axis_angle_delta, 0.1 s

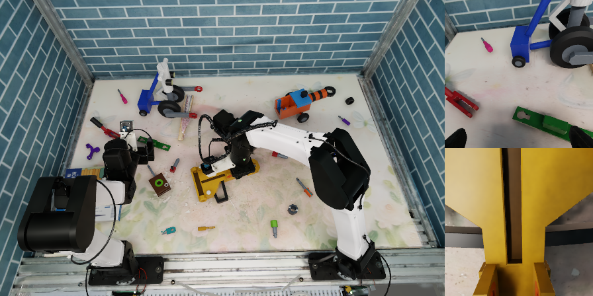R 281 -11 43, -3 9 -100, 96 28 0, 34. L 387 318 80, 91 7 -40, 3 -99 -11, 92. Camera -100 31 833, 51 0 -86, -2 -100 -1

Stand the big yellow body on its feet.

right position: 0.3 1.1 0.9; rotation: 0.14 0.10 0.98 15.8; gripper: 2.0
